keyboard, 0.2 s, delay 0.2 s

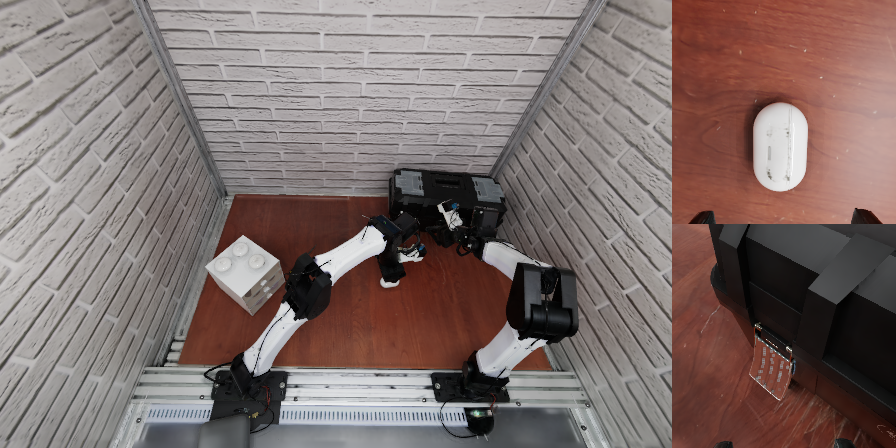R 359 738 588, -48 52 71, 84 2 55, 43. L 192 782 435, 24 97 4, 20 -1 -98, 61. Camera 877, 1 78 63, 100 -2 0

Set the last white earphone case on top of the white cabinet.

L> f1 x1
